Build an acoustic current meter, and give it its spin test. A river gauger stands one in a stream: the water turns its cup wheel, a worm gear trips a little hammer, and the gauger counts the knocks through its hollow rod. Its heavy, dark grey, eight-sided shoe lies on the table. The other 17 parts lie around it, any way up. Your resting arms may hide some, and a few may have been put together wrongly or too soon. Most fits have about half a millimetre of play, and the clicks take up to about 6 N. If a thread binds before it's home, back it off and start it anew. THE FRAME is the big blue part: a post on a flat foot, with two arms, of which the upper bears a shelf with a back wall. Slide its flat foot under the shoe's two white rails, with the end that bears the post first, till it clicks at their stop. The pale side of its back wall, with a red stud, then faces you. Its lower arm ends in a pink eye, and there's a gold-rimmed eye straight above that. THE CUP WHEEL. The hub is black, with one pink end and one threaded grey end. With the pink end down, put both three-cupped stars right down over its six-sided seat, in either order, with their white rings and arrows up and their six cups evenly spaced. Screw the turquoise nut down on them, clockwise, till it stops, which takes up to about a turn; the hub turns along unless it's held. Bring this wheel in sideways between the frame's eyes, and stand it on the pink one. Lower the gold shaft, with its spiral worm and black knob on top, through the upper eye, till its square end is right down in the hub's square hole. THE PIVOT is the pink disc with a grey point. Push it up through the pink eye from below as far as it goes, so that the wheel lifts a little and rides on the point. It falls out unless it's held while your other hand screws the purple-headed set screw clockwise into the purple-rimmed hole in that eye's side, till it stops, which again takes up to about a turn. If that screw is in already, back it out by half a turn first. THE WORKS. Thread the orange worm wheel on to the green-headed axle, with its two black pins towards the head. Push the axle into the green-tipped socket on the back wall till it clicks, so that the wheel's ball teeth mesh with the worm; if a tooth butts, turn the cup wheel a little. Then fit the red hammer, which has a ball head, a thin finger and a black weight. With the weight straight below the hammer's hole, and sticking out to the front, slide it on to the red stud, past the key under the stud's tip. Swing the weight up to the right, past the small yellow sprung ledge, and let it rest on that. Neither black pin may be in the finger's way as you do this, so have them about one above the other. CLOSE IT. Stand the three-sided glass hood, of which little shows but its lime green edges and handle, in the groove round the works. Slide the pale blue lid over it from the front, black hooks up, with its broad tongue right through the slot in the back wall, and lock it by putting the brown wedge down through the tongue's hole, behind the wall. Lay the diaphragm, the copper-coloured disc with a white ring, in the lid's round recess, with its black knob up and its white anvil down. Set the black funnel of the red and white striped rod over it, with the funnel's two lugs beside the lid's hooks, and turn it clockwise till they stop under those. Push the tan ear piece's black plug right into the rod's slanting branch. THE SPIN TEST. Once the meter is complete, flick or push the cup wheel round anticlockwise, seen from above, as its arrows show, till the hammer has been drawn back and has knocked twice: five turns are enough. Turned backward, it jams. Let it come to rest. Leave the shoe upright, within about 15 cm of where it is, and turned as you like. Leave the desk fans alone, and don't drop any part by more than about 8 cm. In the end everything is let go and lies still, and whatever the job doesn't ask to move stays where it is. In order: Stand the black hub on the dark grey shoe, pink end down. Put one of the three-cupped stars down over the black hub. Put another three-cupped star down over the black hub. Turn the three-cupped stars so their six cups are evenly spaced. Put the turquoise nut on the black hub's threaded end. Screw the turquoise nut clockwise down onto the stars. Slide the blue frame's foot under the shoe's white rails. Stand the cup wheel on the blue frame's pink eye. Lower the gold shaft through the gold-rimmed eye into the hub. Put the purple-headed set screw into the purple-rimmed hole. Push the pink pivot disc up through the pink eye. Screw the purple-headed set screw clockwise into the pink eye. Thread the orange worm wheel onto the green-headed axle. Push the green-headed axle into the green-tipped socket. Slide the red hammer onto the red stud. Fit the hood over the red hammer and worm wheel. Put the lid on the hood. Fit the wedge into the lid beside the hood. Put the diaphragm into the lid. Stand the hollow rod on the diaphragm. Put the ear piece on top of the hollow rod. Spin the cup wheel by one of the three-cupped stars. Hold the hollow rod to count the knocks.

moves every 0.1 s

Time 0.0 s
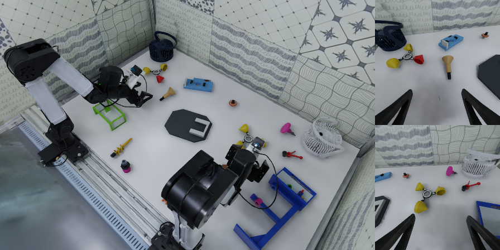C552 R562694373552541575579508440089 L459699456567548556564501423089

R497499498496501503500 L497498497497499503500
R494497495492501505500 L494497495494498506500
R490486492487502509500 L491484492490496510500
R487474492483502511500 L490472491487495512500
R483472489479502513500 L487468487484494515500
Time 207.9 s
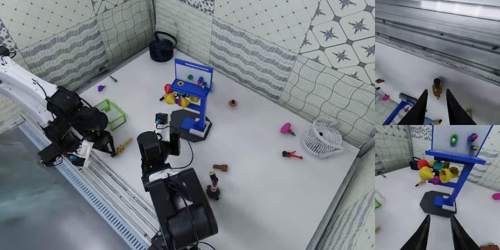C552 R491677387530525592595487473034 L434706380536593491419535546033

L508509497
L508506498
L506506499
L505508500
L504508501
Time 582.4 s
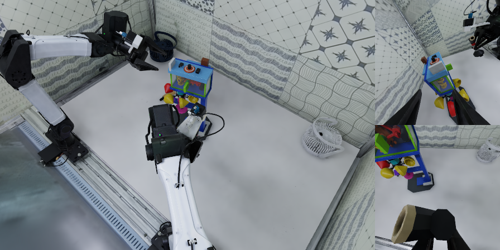C552 R509655363537570561584504445017 L484637427590510457457544421055

R488444532498471502490
R486445532498471502490
R485445532499470503490
R485444533500470503490
R485444533501470503490
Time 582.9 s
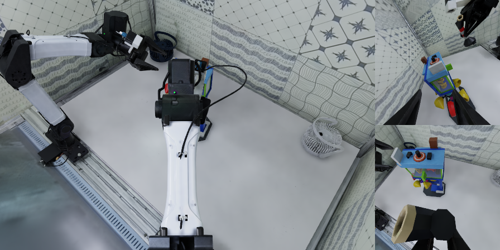C552 R508631377516571569596507471017 L484637427590510457457544421055

R484450538504470502490
R484457541507470501490
R485470542508472500490
R487476543510474499490
R488480539511477499490
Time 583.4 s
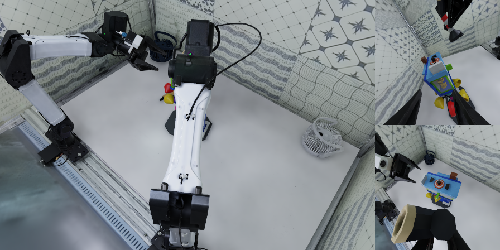C552 R506619392495566575600507500017 L484637427590510457457544421055

R489478542513477499490
R489475546515477499490
R490476538514480499490
R491479537513481499490
R491480533512481499490
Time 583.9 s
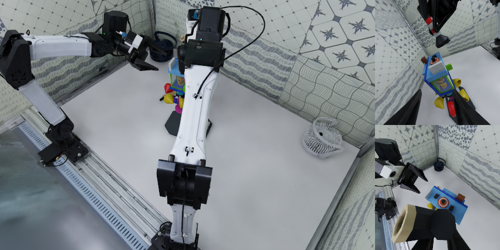C552 R505615406480559578598505521017 L484637427590510457457544421055

R492479534512482500490
R493485523508486500490
R493493518507489501490
R494497514506491501490
R495498515506492501490
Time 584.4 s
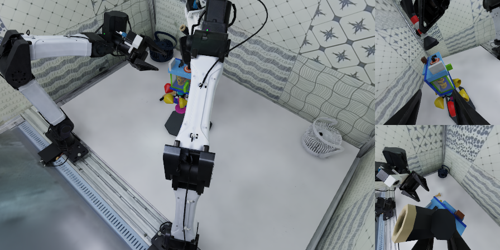C552 R504612413472553580594501533017 L484637427590510457457544421055

R497499517506493501490
R498501517505494501490
R498502513504495501490
R498503509503496501490
R497505506503497501490
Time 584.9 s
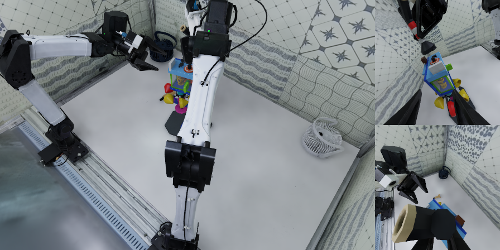C552 R504615417470553579594501535017 L484637427590510457457544421055

R497505504502498502490
R497497502504498501490
R497484500507498501490
R496479500508498501490
R496480499507498501490
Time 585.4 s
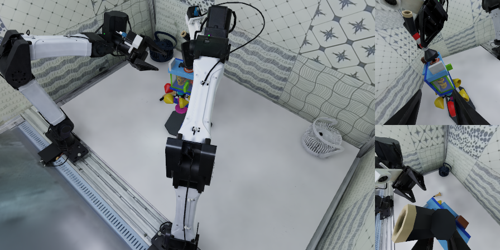C552 R505620418469555578594502535017 L484637427590510457457544421055

R496482499506498501490
R496483498506498501490
R496483498506498501490
R497486498505498501490
R498492499503498501490
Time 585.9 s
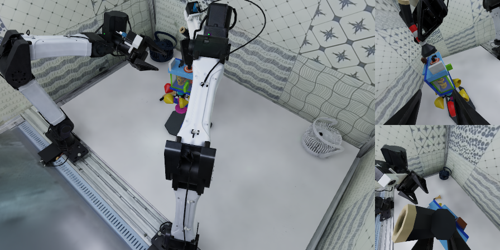C552 R504615417468550580593501537017 L484637427590510457457544421055

hold
R501503502
R501503502
R501503502
R501503502
R501503502
R501503502
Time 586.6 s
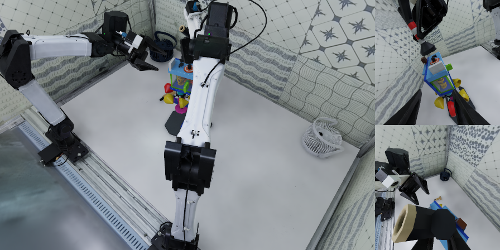C552 R503614417467549580593501538017 L484637427590510457457544421055

R501504502
R501505502
R501506502
R500506502
R500503500
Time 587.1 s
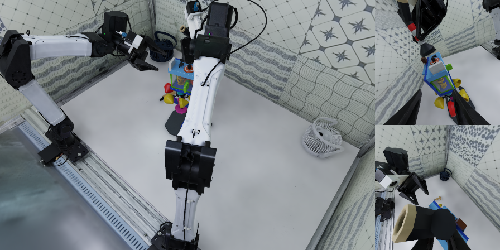C552 R504615417467550580593501538017 L484637427590510457457544421055

hold
hold
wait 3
R500501501501500499490
R501502501502500498490
R501507501502499498490
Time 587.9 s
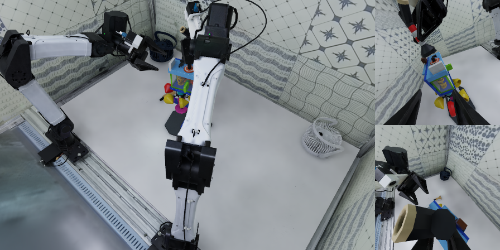C552 R504616418467550580593502538017 L484637427590510457457544421055

R501509500503499497490
R500505498504499497490
R500496496506499497490
R500491495506500497490
R500494496505500497490
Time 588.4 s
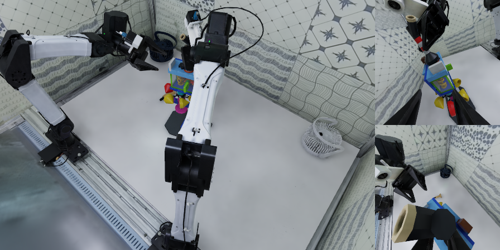C552 R504622418466552579592502539017 L484637427590510457457544421055

R500496496504500498490
R500497496503500498490
R500497496502500498490
R500497496
R500497496
R500497496
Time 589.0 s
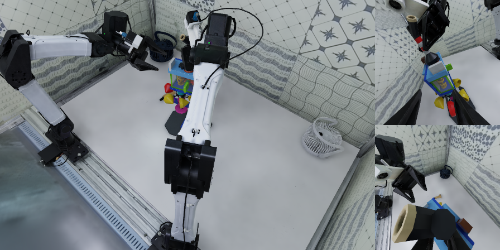C552 R504622418466551579592501539017 L484637427590510457457544421055

R500497496
R500497496
R500497497
R500497498
R500497499
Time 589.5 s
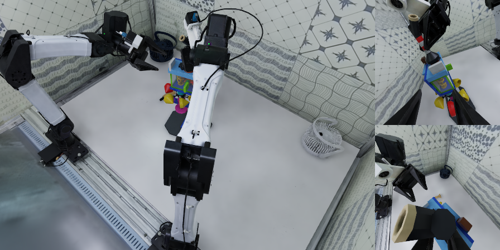C552 R504622417467551579592499539017 L484637427590510457457544421055

R500498499
R501498500
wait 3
R500501501
R500503501
R500505500
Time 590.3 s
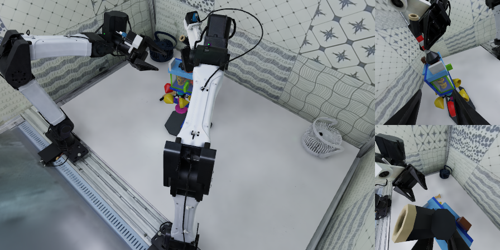C552 R504622417467551580592499539017 L484637427590510457457544421055

R500506500
R499505499
R500504500
hold
hold
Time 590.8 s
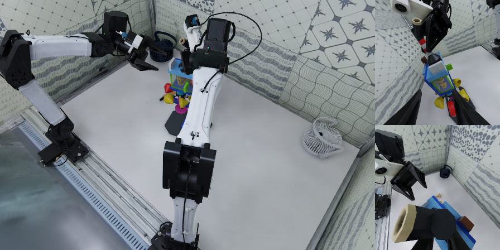C552 R504624417467550580592499539017 L484637427590510457457544421055

hold
hold
R500501501501502500490
R500501502501505500490
R501501502500509500490
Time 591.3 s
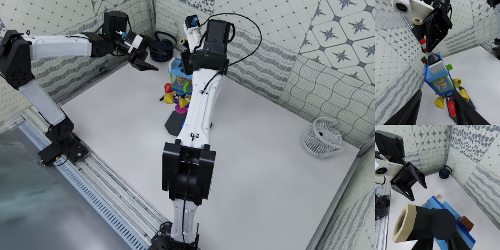C552 R504624417468549581593498537017 L484637427590510457457544421055

R504501503500512500490
R505501503499515501490
R506501503499518502490
R506502503499520502490
R506502502499521502490
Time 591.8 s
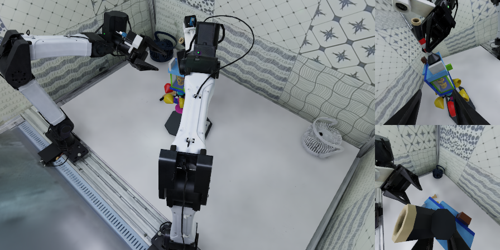C552 R504624417483549585598497522017 L484637427590510457457544421055

R506502502499522502490
R507502502499523502490
R506503502500523502490
R507503501500523502490
R507505501499523502490
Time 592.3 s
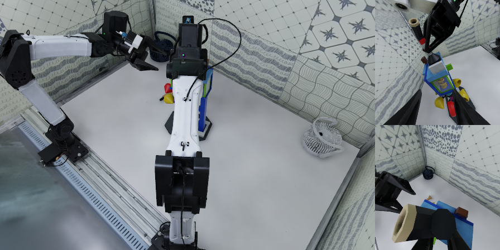C552 R504624417503549587600497498017 L484637427590510457457544421055

R508508500497523502490
R507507500497523502490
R507507500497523501490
R506507500497522501490
R507507501498521501490
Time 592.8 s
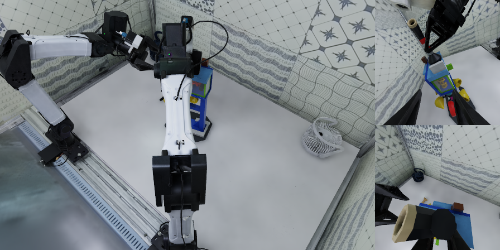C552 R504624417522549584597498475017 L484637427590510457457544421055

R506507501498519501490
R506507501497518500490
R505507501497517500490
R505507501497517500490
R504505502498513500490
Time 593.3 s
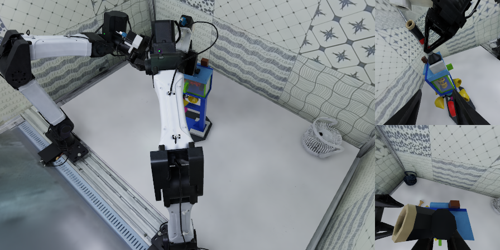C552 R505624418536550579591499459017 L484637427590510457457544421055

R503504503499510500490
R503504502499508500490
R503504501500508500490
R503504502500508501490
R503504502500508501490
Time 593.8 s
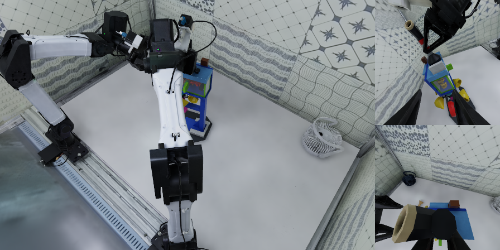C552 R505624418537550578591498458017 L484637427590510457457544421055

R503504502500508501490
R503504501500507501490
R503504501500505501490
R503504501500504501490
R503504501
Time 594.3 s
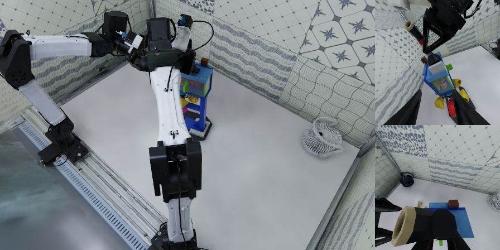C552 R505624418541550577589498454017 L484637427590510457457544421055

R503504501
R503503501
R502504501
R502503501
R502503500
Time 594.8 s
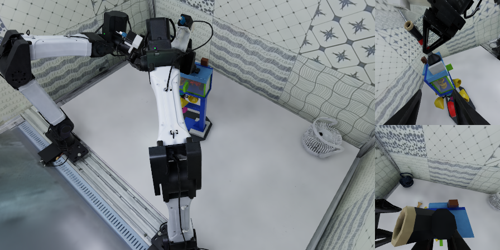C552 R505624418542550576588498453017 L484637427590510457457544421055

R501503501
R500503501
R500503501
R499503500
R499503500
R499503501
R499503500
R499503500
R499503500
R500503500
R500502500
R500501500
R500501500499499499518
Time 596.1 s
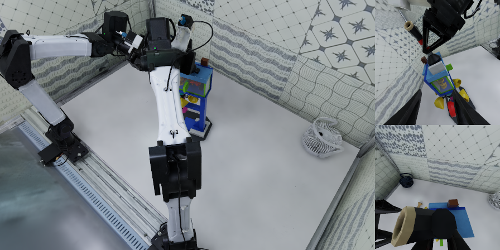C552 R505624418542550576588499452018 L484637427590510457457544421055

R500501500499499499518
R499501500499499499515
R498495499498496497500
R498489497499494496500
R498488497499494496500
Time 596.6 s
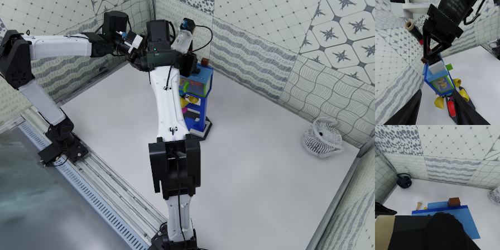C552 R506627419544551574585501448033 L484637427590510457457544421055

R497488497500494496500
R497488498500495497500
R498488498501496498500
R498488498502497499500
R499492498
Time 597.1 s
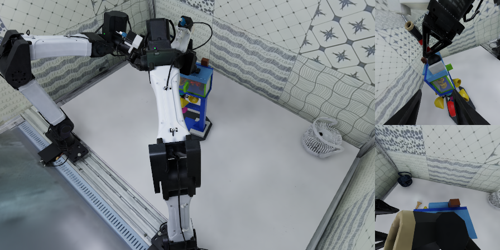C552 R505625419542551575588498452033 L484637427590510457457544421055

R500495498
R500497499
hold
hold
R500502501
R500502501
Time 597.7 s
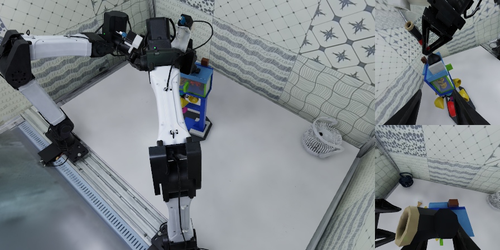C552 R505624418542550576588498453033 L484637427590510457457544421055

hold
R500502501
R500503500
R500503500
R500503500
R500502500
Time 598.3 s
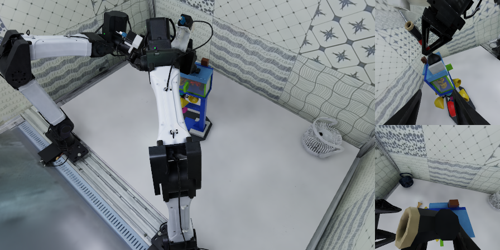C552 R505624418542550576588498453033 L484637427590510457457544421055

hold
hold
R499502497 L499506507498497504481
R497502493498501500500 L499511514495494508481
R495499486 L498518521491489514490
R494494480 L499522526489487517500
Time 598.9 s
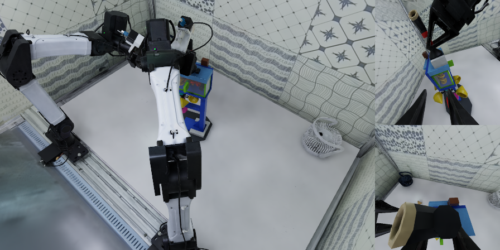C552 R505625417542551575588498452033 L483640430591515461458537417037

R491488470 L499526528487485520500
R489484463498500498500 L498528528486485521500
R499477463498499498500 L497528526486485520500
R509473465498499497500 L496526524486486519500
R514475471497499497500 L496522520488488517500
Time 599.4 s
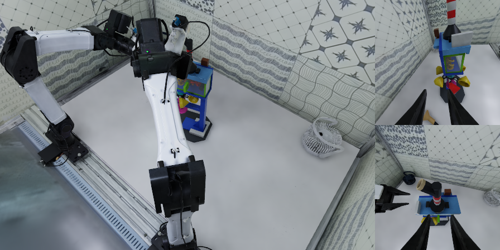C552 R502616405540550577589499454033 L482649439591530473467516407037

R515468476499497495500 L497520519489489516500
R516464479500495494500 L496520519489489516500
R514466482500494494500 L496519518489489515500
R507463492503492492500 L496521520489488516500
R500461502506490490500 L495523521488488517500
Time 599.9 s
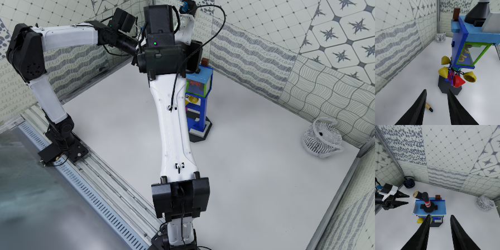C552 R508602399540544581590496457033 L481655446588543479477499403037

R497469507505491490500 L496519518490490514500
R496475508504493492500 L495522519490488516500
R496480509503494493500 L495524520489486518500
R496488509502496495500 L499528515491485520500
R496496510500497496500 L501533509492485522500
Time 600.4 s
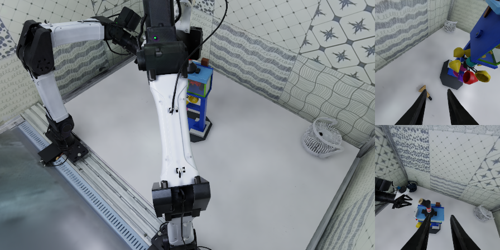C552 R507593399538536585592492463033 L480663453581557487494486401037

R496501509499498498500 L499536505493485523500
R497501509 L500536504494485524500
R497501508 L498536507495483524500
R498500507 L496537508496482524500
R497501506 L494537508496482525500
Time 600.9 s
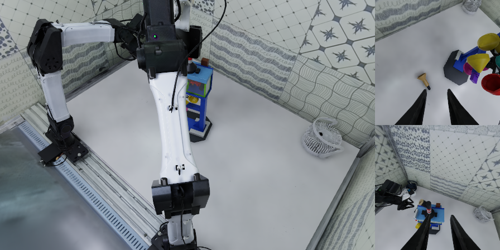C552 R507593401538536586593491463033 L480676454564577495516480403037

R498501504 L494537508496482525500
R499500502 L494536508496482525500
L493536506496482525500
L492536505496483526500
L491536504496483526500
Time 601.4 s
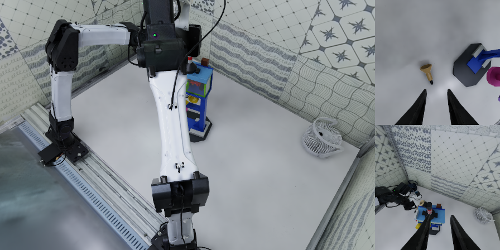C552 R507593401537536586593490464033 L480688457540591501539483409037

L490536503496483526500
L488534502496484525500
L488526500497487520500
L489521499498489518500
L490518498498491516500
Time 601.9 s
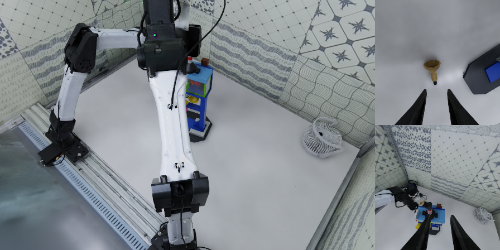C552 R507593402537536586593490464033 L479698459519598502556491418037

L493516499498492514500
L492517498498493514500
L491515497498495512500
L493513497499496510500
L495511498499497509500
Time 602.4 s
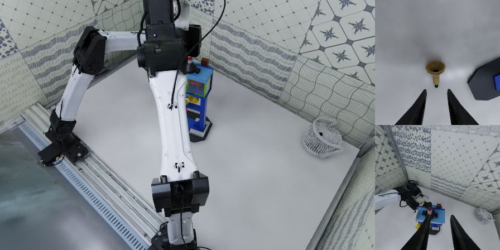C552 R507593402537536586593490464033 L479702460510600501562495422037

L498511499499497508500
L499511499499498507500
L496510496499499506500
L494507495499499506500
L494505495499500505500
